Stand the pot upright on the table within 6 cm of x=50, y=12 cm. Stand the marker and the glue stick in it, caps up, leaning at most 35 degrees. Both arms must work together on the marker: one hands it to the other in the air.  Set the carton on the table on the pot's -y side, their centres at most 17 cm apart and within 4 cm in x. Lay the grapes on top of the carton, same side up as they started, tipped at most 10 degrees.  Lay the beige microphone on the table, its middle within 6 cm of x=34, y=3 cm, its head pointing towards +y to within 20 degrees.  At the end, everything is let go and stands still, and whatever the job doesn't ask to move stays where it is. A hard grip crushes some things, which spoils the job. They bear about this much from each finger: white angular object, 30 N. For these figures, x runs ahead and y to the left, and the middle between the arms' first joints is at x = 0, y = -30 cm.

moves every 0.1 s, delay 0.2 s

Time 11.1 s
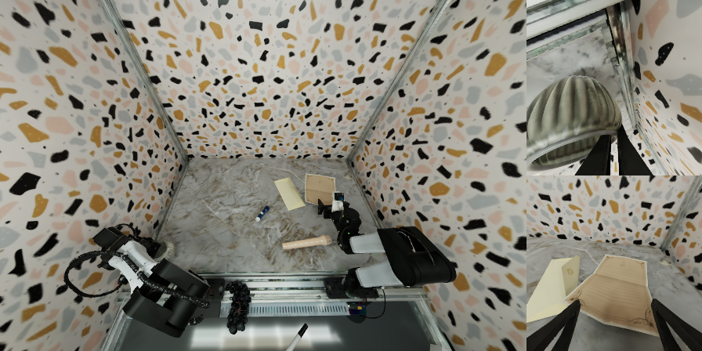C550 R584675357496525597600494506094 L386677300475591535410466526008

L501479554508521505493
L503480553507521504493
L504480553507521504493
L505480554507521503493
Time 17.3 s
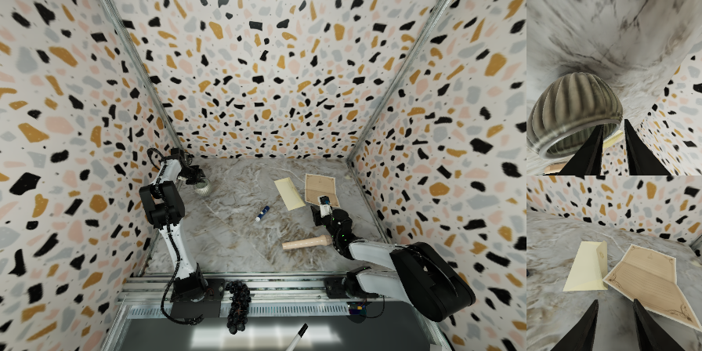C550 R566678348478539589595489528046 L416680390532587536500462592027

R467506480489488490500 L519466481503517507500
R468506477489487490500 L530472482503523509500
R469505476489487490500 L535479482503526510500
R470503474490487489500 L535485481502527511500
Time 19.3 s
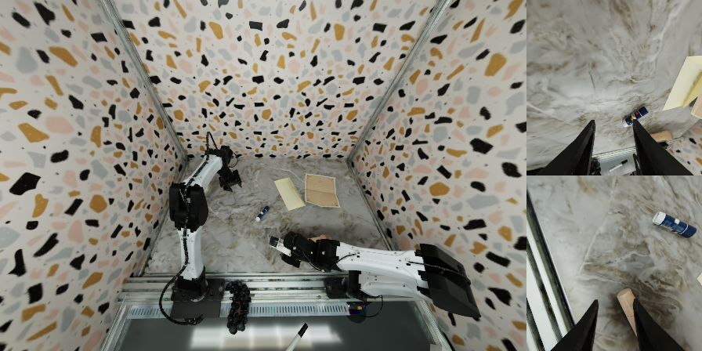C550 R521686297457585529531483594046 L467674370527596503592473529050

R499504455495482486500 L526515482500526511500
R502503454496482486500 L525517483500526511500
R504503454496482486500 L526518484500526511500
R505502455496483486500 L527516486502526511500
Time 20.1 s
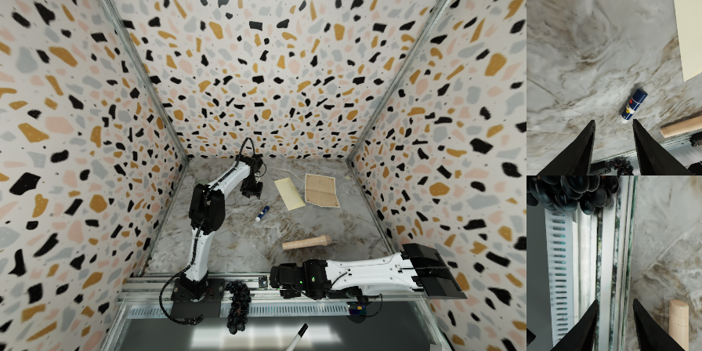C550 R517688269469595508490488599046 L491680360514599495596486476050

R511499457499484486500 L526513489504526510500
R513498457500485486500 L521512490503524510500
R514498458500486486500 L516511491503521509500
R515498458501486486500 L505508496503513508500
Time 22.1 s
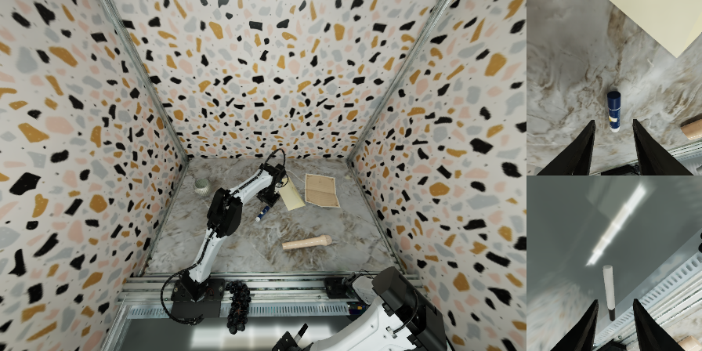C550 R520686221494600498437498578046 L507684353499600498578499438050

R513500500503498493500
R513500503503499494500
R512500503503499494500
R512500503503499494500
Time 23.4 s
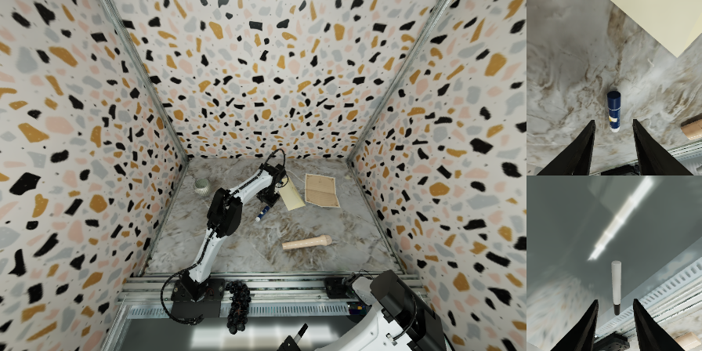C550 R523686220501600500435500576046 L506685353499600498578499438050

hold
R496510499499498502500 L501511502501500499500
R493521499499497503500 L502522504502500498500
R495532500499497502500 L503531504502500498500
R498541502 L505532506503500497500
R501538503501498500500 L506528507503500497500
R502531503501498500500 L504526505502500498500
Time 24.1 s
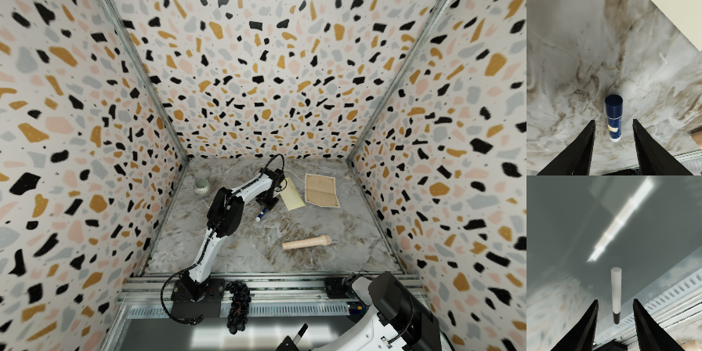C550 R522691220500600500434500575046 L505692352498600496579499438050

R500519502 L504517505
R500511502 L504508505502500498500
R500506503 L504504506502500498500
R500506503 L504504506502500498500
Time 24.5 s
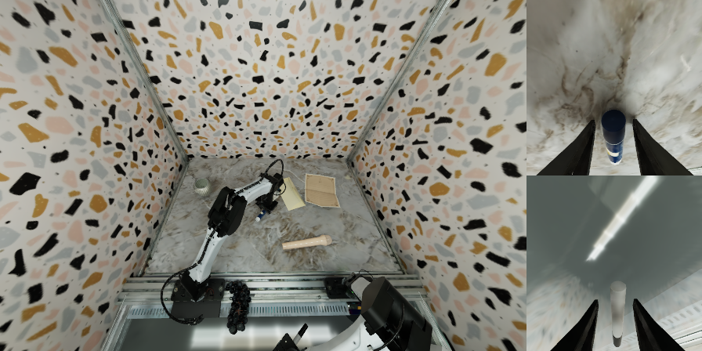C550 R522699220502600501434500575046 L505699351498600496579499438050

R500506503 L504504506502500498500
R500506503 L504504505502500498500
R500506502 L504503505
R500506502 L504503505
R501506502500499501460 L504503505502500499460
R500506502500499501460 L504503505502500499460
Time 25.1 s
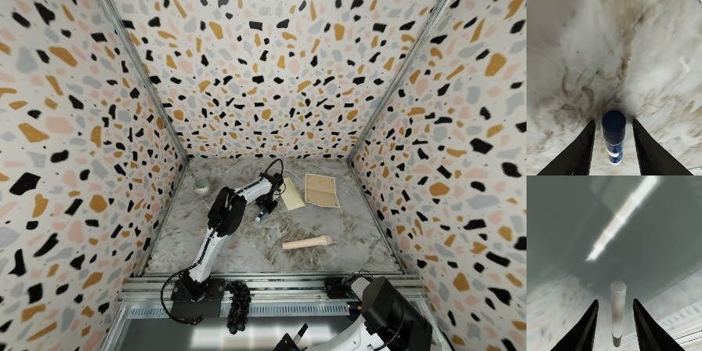C550 R523699220501600501433500575046 L505699352499600496579499438050

R502506502500500500474 L502503502501500500469
R503506503501500499486 L501503501501500500477
R503493503501500499486 L501491501501500500477
R503480503501500499486 L501479501501500500477
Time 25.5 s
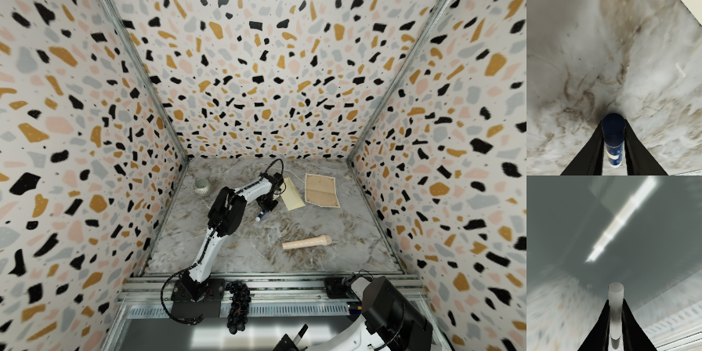C550 R522699220500600500433500574015 L506699353500600497579498438024

R500472510501498502490 L496468503503499500490
R495463515502496505490 L491457506504497499490
R486462525502493511490 L478454508508494498490
R480465534504491516490 L468449512512491497490
R478472542506489518490 L461445514516489496490
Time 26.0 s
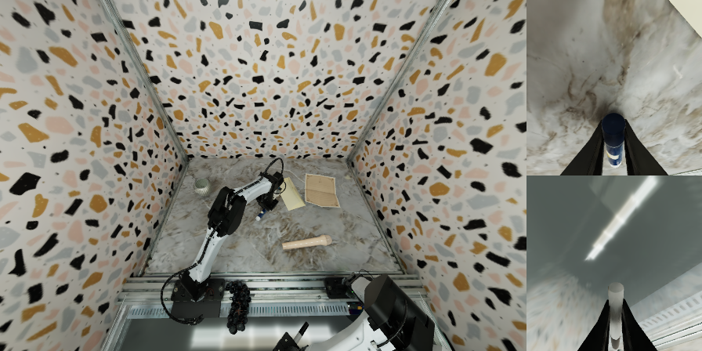C550 R522696222499600500431499573015 L505698354500600498579499439024

R480478545508488519490 L461446516519489495490
R477480544509488520490 L463452517521489495490
R475478542509488521490 L464457517521489495490
R472476541509488522490 L465457519522489494490
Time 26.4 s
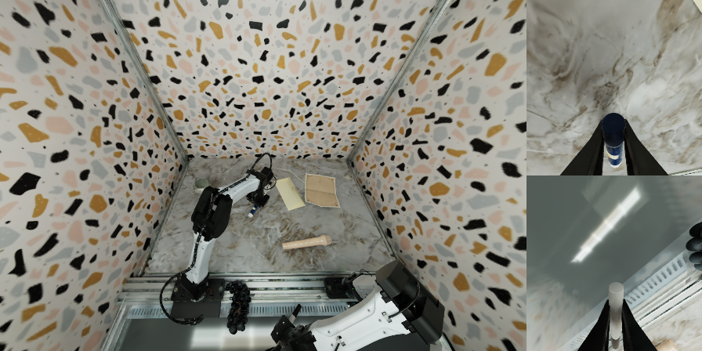C550 R518690234486599504426487566015 L493690356503600508585502448024

R471476541509487522490 L465456521523489494490
R470475540510487523490 L465454522524489494490
R469474540510487523490 L465453522525488494490
R467472539510487524490 L465454522525488494490
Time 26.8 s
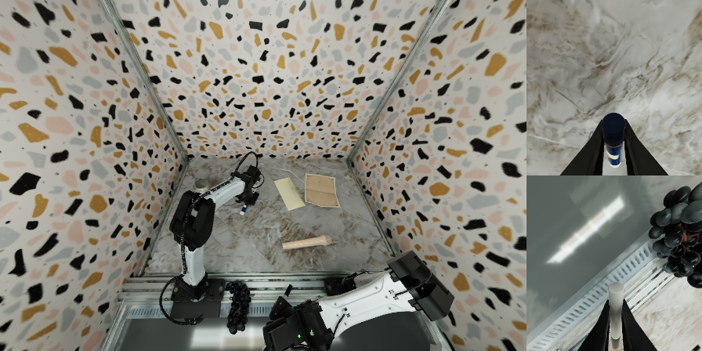C550 R513687247470595508423471557015 L481684359504597524591506458024

R466471539510488525490 L465454521525488494490
R466469538510488526490 L464454521526488494490
R466468537510487526490 L464453521526488494490
R465466535511487526490 L464452520527488494490
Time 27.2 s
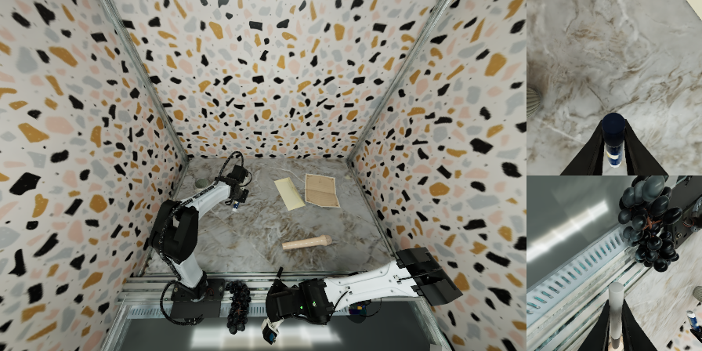C550 R507685260454588511424454546015 L469679363505591541595508471024

R465463534511487527490 L464450521528489494490
R466462534512486528490 L464450521528489494490
R466459535512487529490 L464449521528489495490
R466457535513486529490 L465448522529489495490
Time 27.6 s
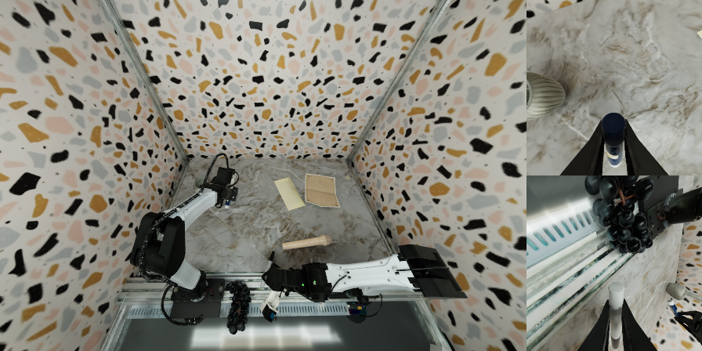C550 R501683274439578514429438533015 L457674365502582556598508484024

R466455532513487529490 L467448520528489495490
R471460521511489524490 L476452517524492496490
R476466514510490520490 L480452515523493496490
R481470509508491517490 L483453514522494497490
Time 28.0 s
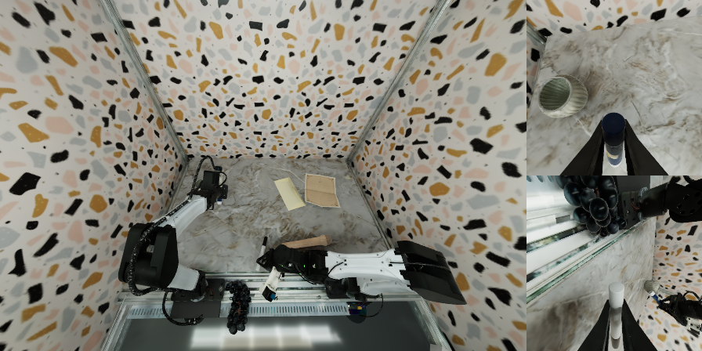C550 R495678286424564515440423521015 L445669369497572570600506497024

R483472510507493516490 L482455511521495497490
R486475511506495514490 L484456511520495497490
R487477507504496512490 L490458509517497498490
R489478504503497511490 L493459509516498498490
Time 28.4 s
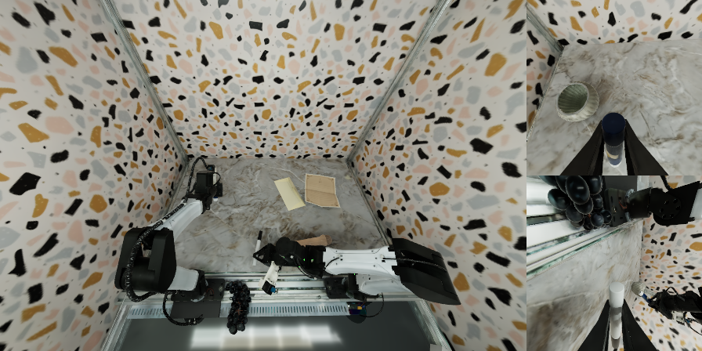C550 R492675289418555513446417512015 L439666371494564577600504504024

R491479502502498509490 L494459508515498498490
R492480502502499508490 L492460507515498498490
R493482502502500508490 L492461506515498498490
R493482503501500508490 L493461505515498498490
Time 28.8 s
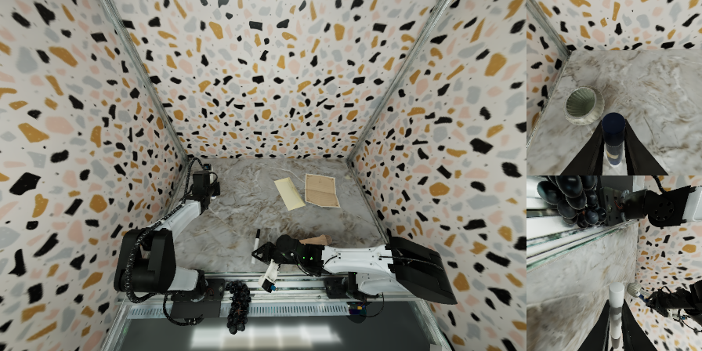C550 R491674290415552512449415509015 L436664372492559580600503508024

R494483502501500507490 L494462505515499498490
R496487502501500505490 L497462505514499498490
R498491501500500503490 L499463505513500498490
R498493500 L501463504512501499490
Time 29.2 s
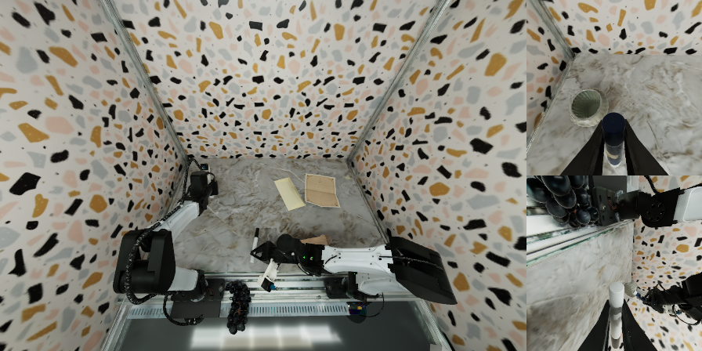C550 R490671291413548512452412508015 L433663373490556582599502511024

R499494500 L501464504511501499490
R499494500 L501465503511501499490
R499495500 L501466503511500499490
R499496500 L501469503510500499490
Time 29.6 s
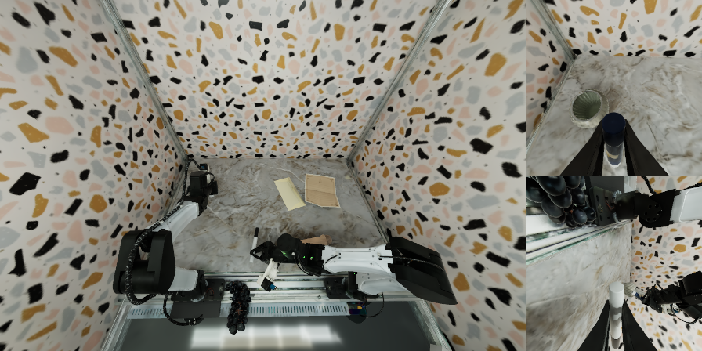C550 R489670291413547512453412508015 L433662373490555583599501511024

R499498500 L501479503507500500490
L501491503503500500490
L501498502
L501499502
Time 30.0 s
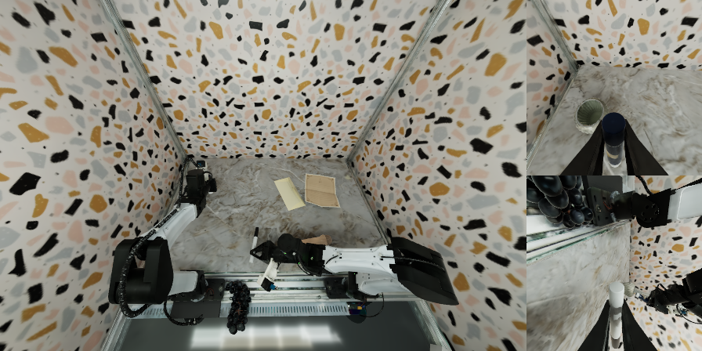C550 R489669291412546512454411508015 L433654374490548587599500511024

L500499502
L501499502
L500499502
L500499502
L500499502
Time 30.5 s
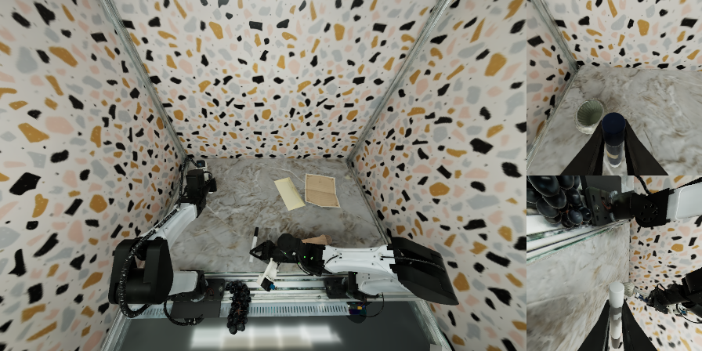C550 R489669291412546512455411508015 L433654374490547588599500511024

hold
hold
hold
L500502500
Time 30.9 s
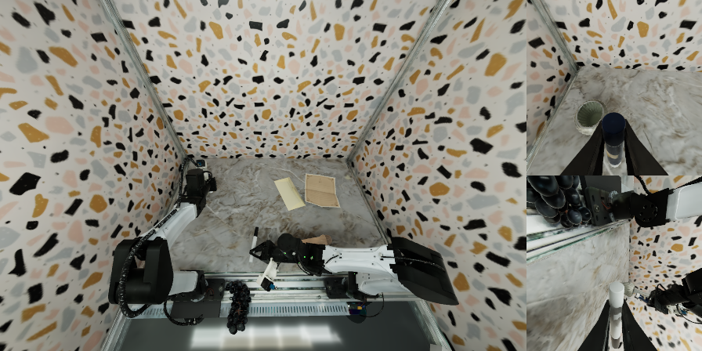C550 R489669291412546512455411508015 L433653374490547588599500511024

L500502500
hold
hold
L492498507502502500490
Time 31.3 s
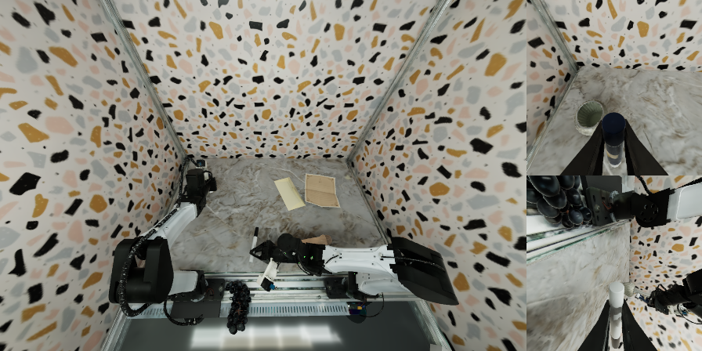C550 R489669291412546512454411508015 L433653374490547588599500511024

L485495515505503501490
L478493521507503501490
L475491523508503501490
L475489524509504502490
L475487524510504502490
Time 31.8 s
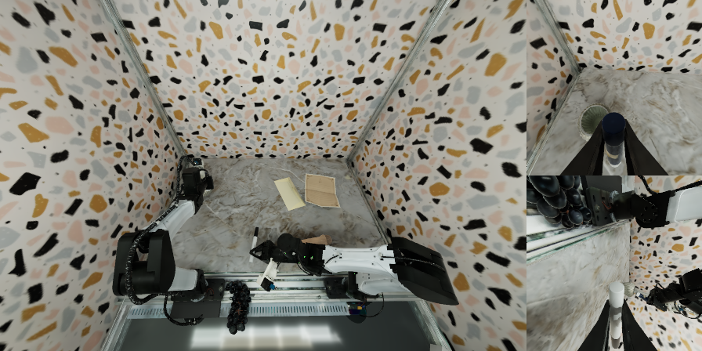C550 R489669291412546512454411508015 L427654378490546588599499512024

L475488525511503503490
L475488525513502503490
L482499519513502503490
L489510512512502503490
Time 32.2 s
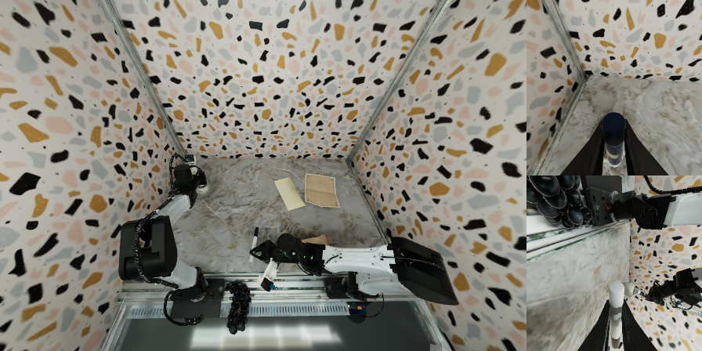C550 R489669291412546512454411508015 L417654385489540591599498513024

L496519505512503503490
L499529498510503503490
L498537493506503502490
L496537491504502502490
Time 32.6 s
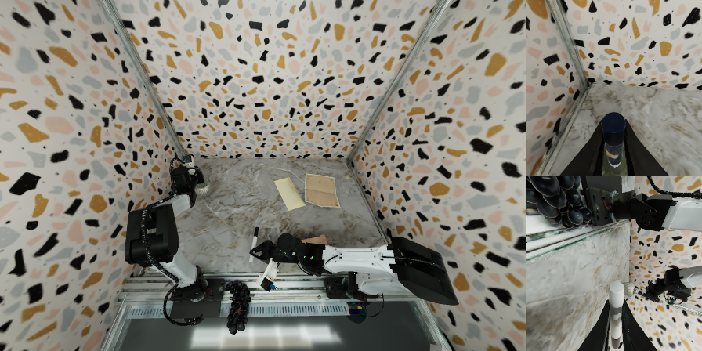C550 R489669291412546512454411508015 L413658390488530595599498513024

L496529491503502502490
L497525492502501502490
L499514493
L501507494
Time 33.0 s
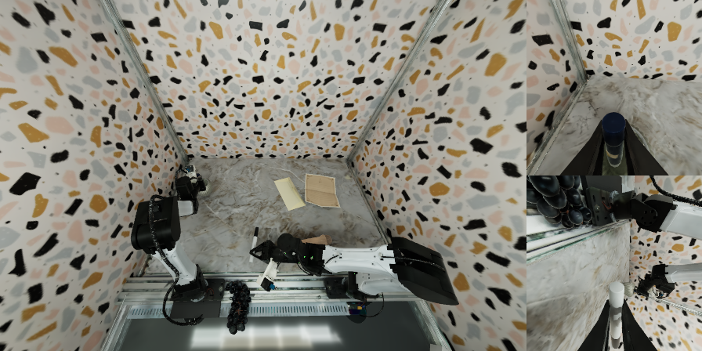C550 R489669291412546512454411508015 L411671388489530595599498512024

L501503493
L501504493
L501506493
L501508492
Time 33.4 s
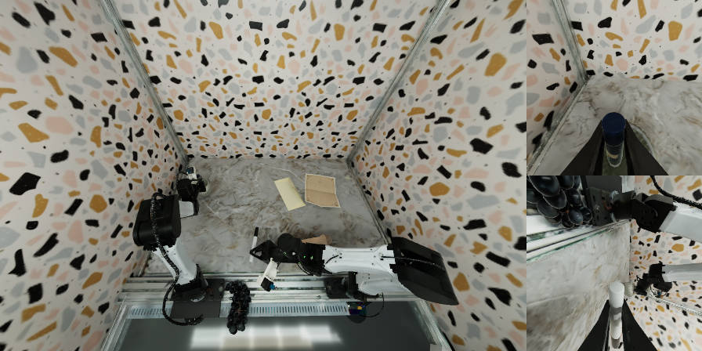C550 R489669291412546512454411508015 L411672389488527595599498512024

L501507494
L501503496
L501500499500501500521
L501499500500501500521
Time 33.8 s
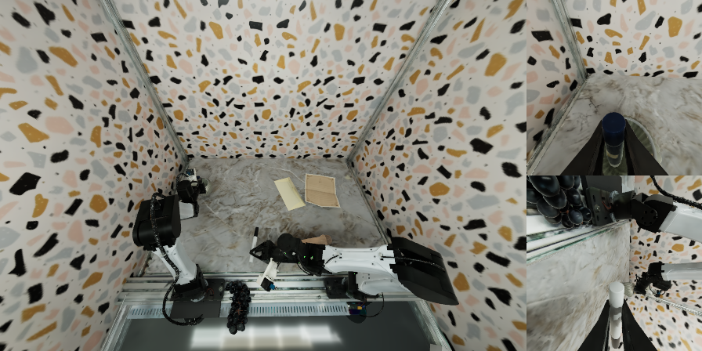C550 R489669291412546512454411508015 L411674387489528595599499512024

L501494489500500500518
L502490478
L504484467
L504474465
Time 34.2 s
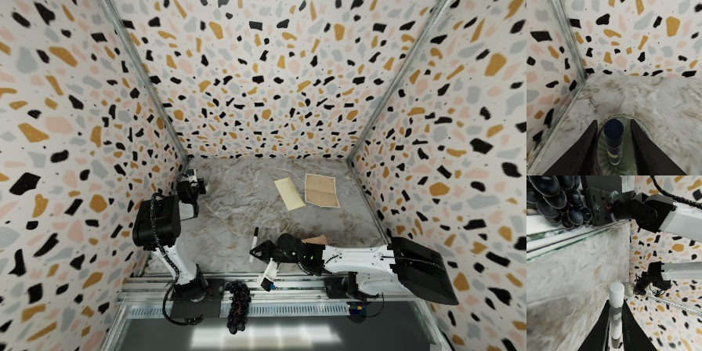C550 R489669291412546512454411508015 L411674385490529595599499511043

L513475471497503498500
L521482476491505495500
R496495512504498505490 L530491480485508493500
R492491524508495511490 L536499479480509491500
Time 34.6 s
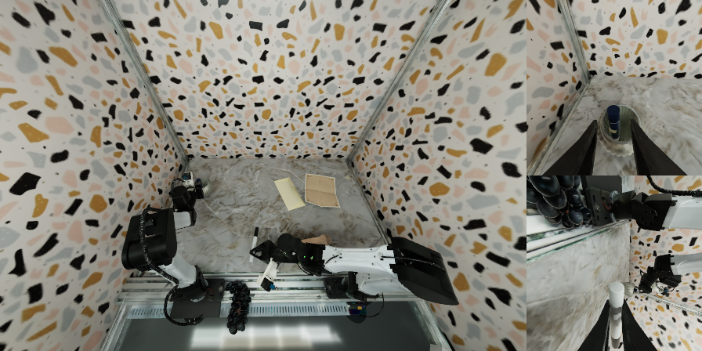C550 R489669291412546512454411508015 L413665375490526596599500511043

R488485535512493516490 L541503478477510490507
R484485537514490519490 L540500477476510489507
R482482534516487521490 L539495476476510489500
R481474533519486523490 L538495474475509489500
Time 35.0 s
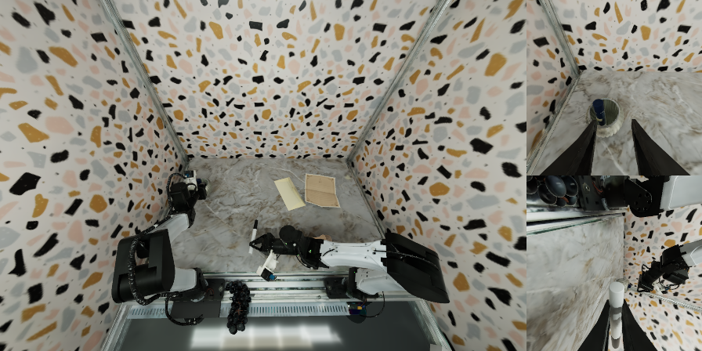C550 R488667300409539513462408503015 L422660370500537593600496502048

R482470532520485525490 L539496472474509489500
R484469531521485525490 L540496469473509489500
R487473525520486522490 L539495467473509490500
R491477520518488519490 L538493465474509490500
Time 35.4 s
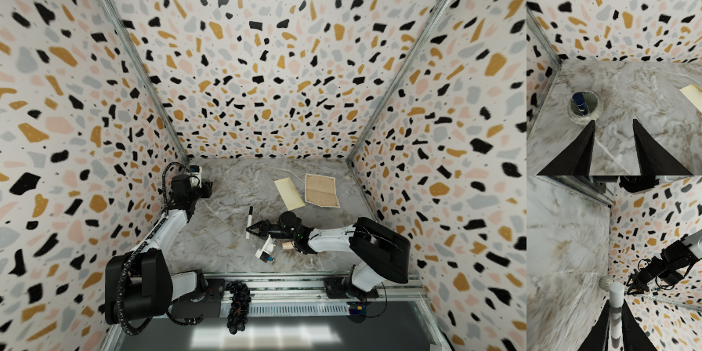C550 R483663313402519509480403489015 L433655366513552584599487493050

R495484507513491514490 L538492463474508491500
R498492500509493509490 L537491461474508491500
R500499495505496504490 L538490460473508491500
R500504497503497502490 L537490460473508491500
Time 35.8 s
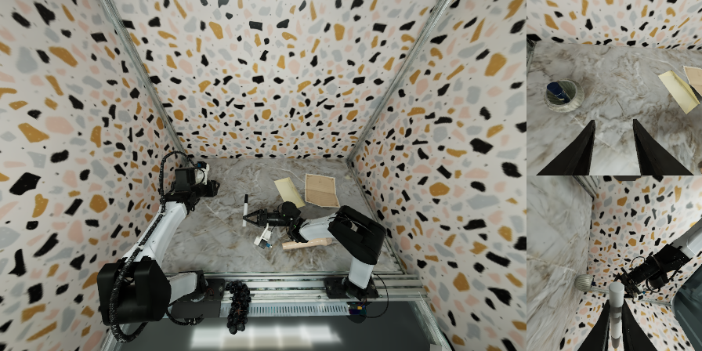C550 R480656321400501501499403474015 L444651360525566571597478486050

R500507499 L537494460471508492500
R500508500 L536497459470508492500
R500508501 L536497458469508493500
R500505502 L534496458471507493500
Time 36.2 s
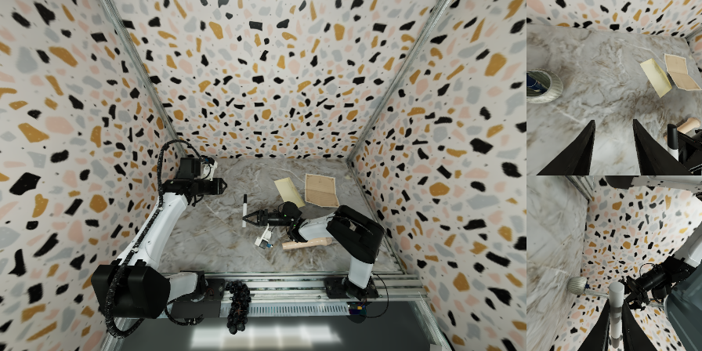C550 R480655320400497498503404471015 L455644354536574556593469481050

R501503502 L526499464476505495500
R501502501 L522501466477504496500
L520501469478504497500
L520499472480504497500
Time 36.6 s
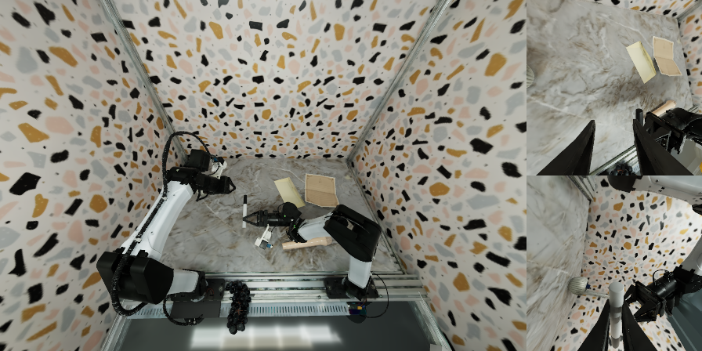C550 R480656320400498498503404471015 L465642348544581539590460480050

L518499473482503497500
L512500474484502498500
L510500477485502498500
L510500479486502499500
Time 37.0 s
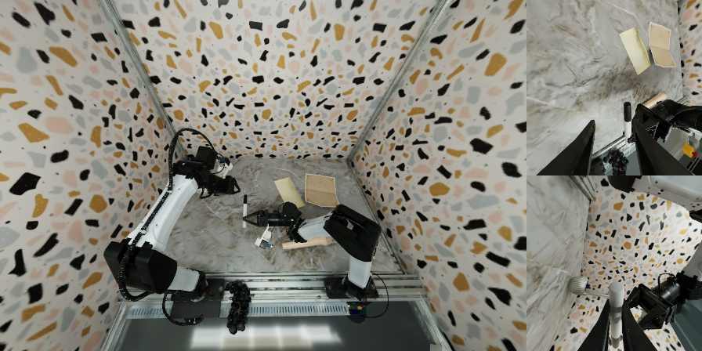C550 R480656320400497498503405470015 L471641345548583527588456481050

L511500480487502499500
L511501480487502499500
L511501480487501499500
L509500481487501499500
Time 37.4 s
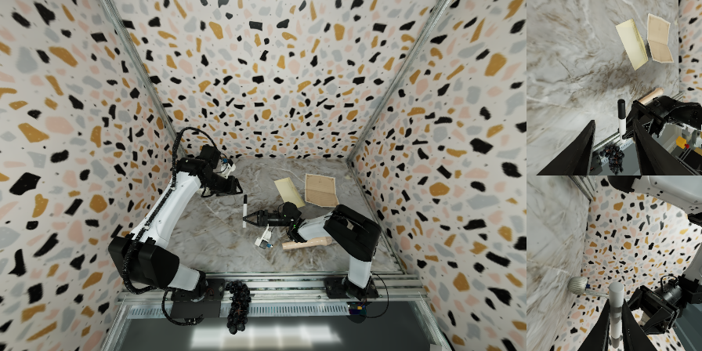C550 R480656320400497498503405470015 L473641343549584522587454481050

L506500482489500499500
L503499483490500500500
L502499483491500500500
L502499484491500500500
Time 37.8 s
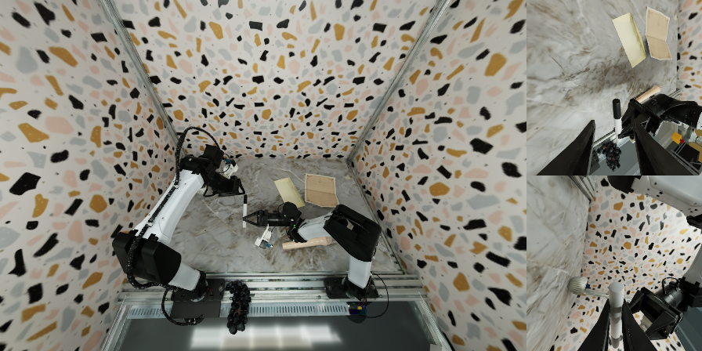C550 R480656320400497498503405470015 L475641343551584518586452482050

L502499484491500500500
L501500486492500500500
L500502488493500501500
L499503491495500501500
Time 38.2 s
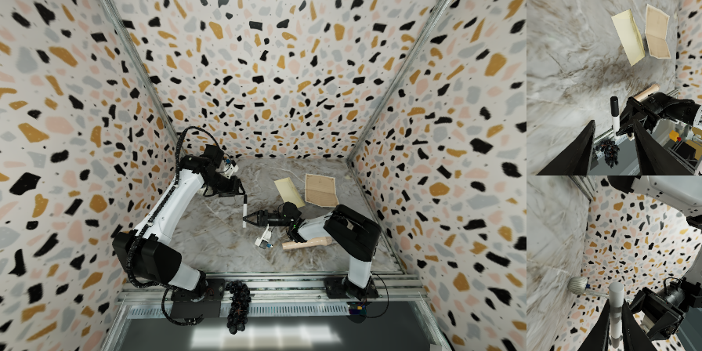C550 R480656320400497498503405470015 L476641341551585516586451483050

L499502494497500501500
L499501497
hold
hold
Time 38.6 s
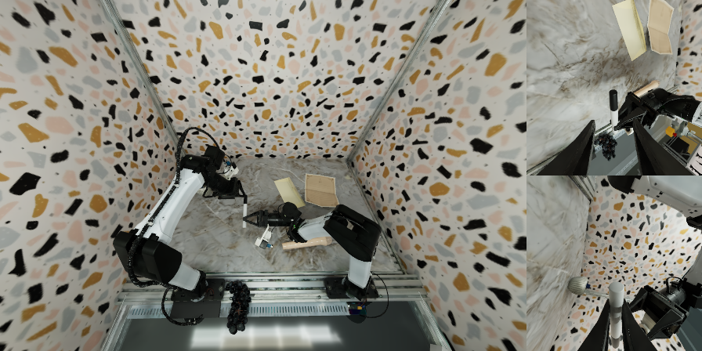C550 R480656320400498498503404471015 L476641338551586511586451486050

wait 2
L506508505502499499500
L511517509503497499500
L516528510503498499500
L518532509503498500500
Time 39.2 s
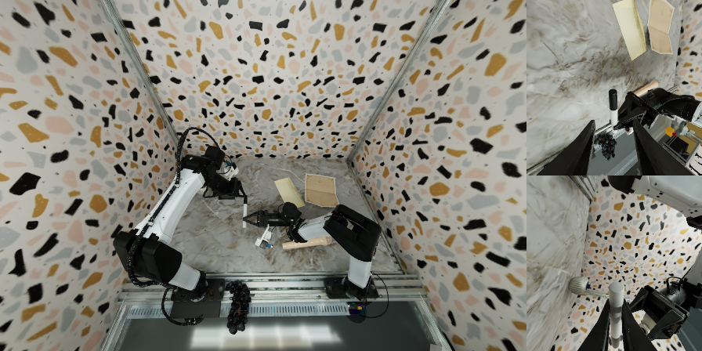C550 R480656320400498498503404471015 L477642339551585511586451486050

L515527509503499500500
L511523508503499501500
L505516508503499501500
L501512507502499502500
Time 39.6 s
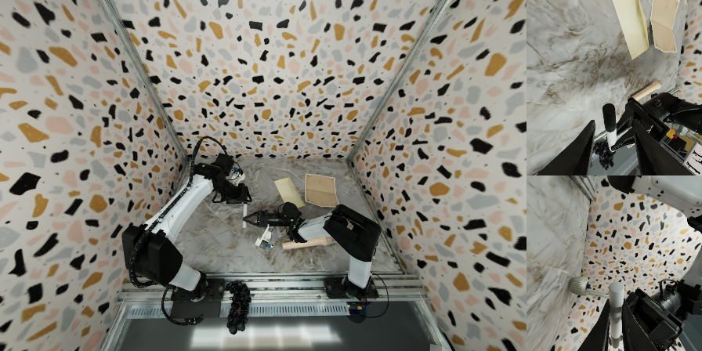C550 R480656320400498498503404471015 L483651338552585509585450486050

L498509506502498502500
L497508505
L497508504
L497508503
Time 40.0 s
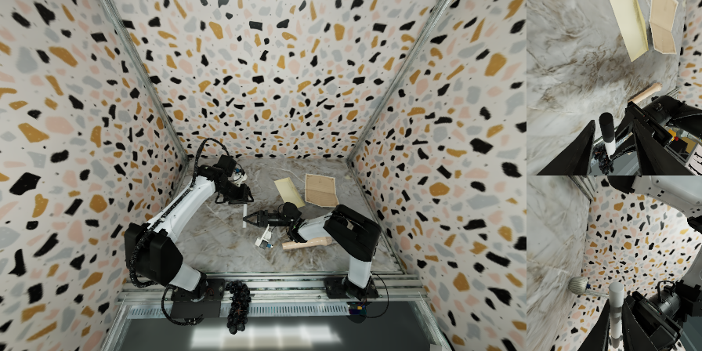C550 R480656320400498498503404471015 L484652339552585511585449485050

L497507502501499502460
L498504502501500501460
L499502501500500501468
L501499500500501500485
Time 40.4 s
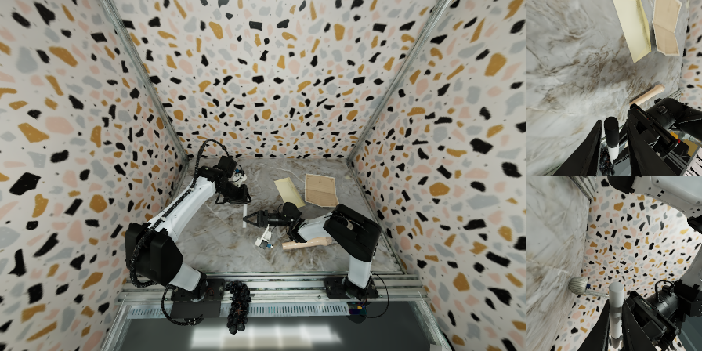C550 R480657320400498498503404471015 L483654340551585512586451486024

L501499500500501500486
L500499501500501500486
L500499500
hold
hold
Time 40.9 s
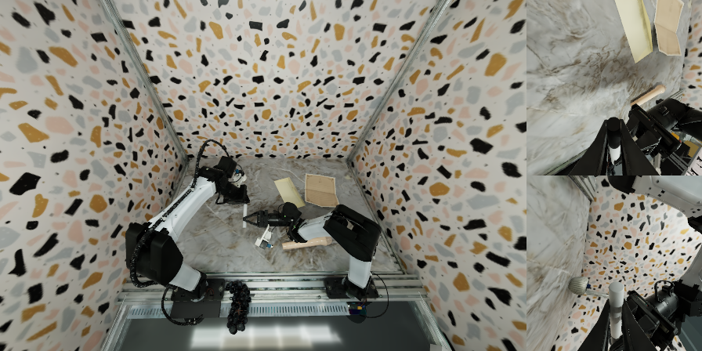C550 R480657320400498498503404471015 L483655340550586512586451486015

hold
R500499500500500500532
R500498500500500500532
R513499501500500500525
R526501501 L500498500
R538498503499502499500 L491497508504496502490
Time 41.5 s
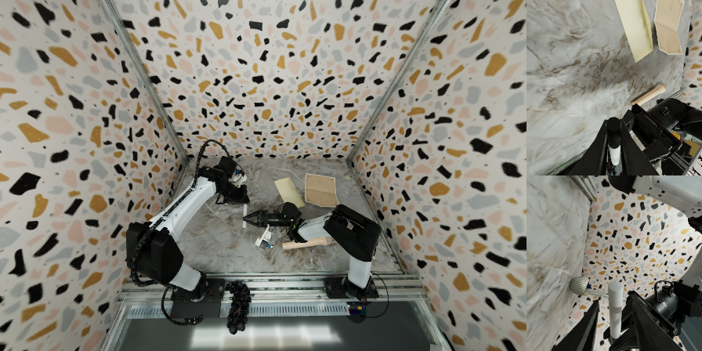C550 R480657320400498498502404471045 L483655340550586511586452485015

R542486505499503501500 L481496516509494504490
R541472506497504502500 L472494523513491506490
R540471508492506500500 L465492529517490508490
R541479507487507497500 L462490529519490509490
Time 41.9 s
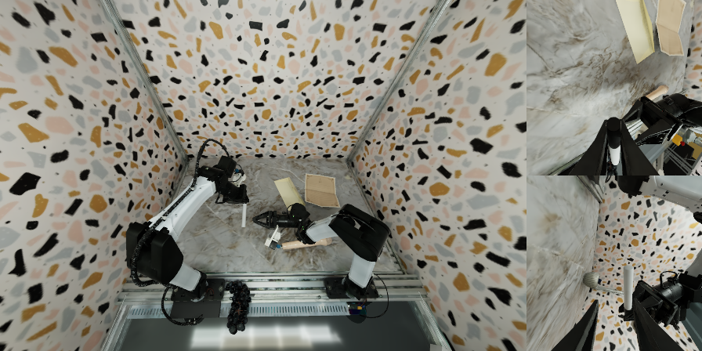C550 R491661322400503502496403476045 L481655342548587514587454485015

R542488506483508495500 L462491528520490510490
R543497503480509494500 L462492528520490510490
R543504502477510494500 L462492530520490510490
R543507499476511494540 L462490532520489510490
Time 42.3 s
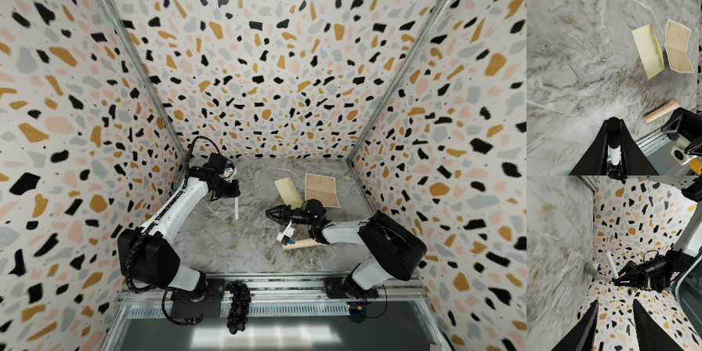C550 R505653326401504511494401485045 L471653350539587531592463488015

R543508498476511495540 L461489533520489510490
R543511496476512495530 L461488532521489510490
R543514495475512496510 L460486532521489511490
R543517493474513496505 L460484532522489511490
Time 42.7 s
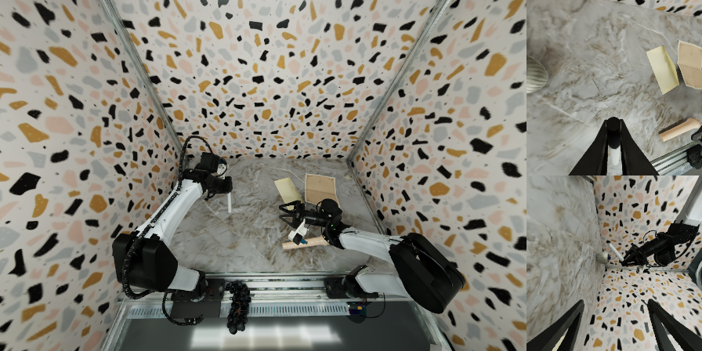C550 R519653327403512523489401505086 L461652358528584546596473491015

R543519492474514497500 L461482533522489511490
R542519491474515497500 L460481532522489511490
R539520490474514498500 L461480531522489511490
R528518491478510498500 L470481525519491508490
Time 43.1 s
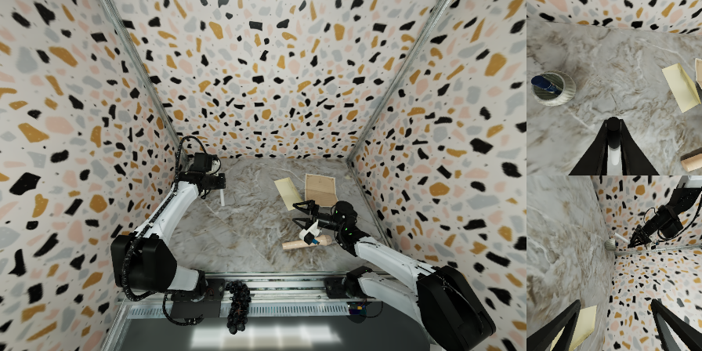C550 R534655327409520537489404525093 L450651366515579560599484497015

R523518490480509499500 L473482522517492507490
R520517489482508499500 L476482520516492507490
R521512491484508500500 L476484518515492506490
R518510492486507500500 L478487516513493506490
